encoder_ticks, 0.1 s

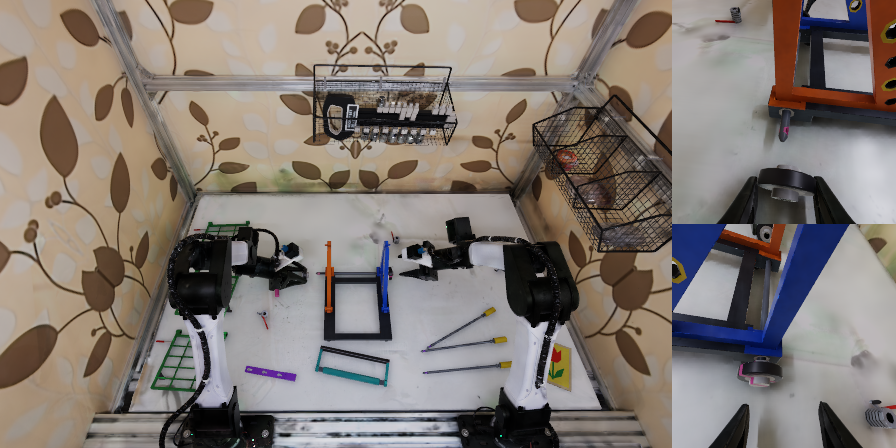R joints 5 121 71 -14 -54 -80, 417 -128 42, 18 83 -52, 96 -2 29, 48. L joints 0 126 73 -29 60 78, 396 165 25, 9 -87 -49, -99 -12 3, 38. Camera -130 63 898, 63 0 -77, 0 -100 0
2107,3429,2853,1888,1432,1134,48,2051,3482,2877,1719,2729,2940,38

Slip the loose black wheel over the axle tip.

2112,3439,2839,1863,1394,1118,48,2052,3483,2878,1737,2733,2937,0
